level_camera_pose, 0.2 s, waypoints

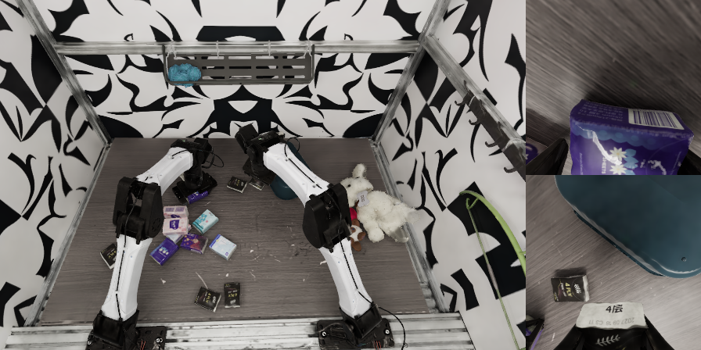R 12 762 581, 3 94 35, 88 14 -46, 37. L -219 862 557, -8 100 -1, 78 7 62, 87. Camera 879, 2 79 61, 100 -2 0
R503690395503594535588514454037 L445716389492600499578507562087

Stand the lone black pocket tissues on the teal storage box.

R507682406499581559592523470032 L451702386494600504588503547087
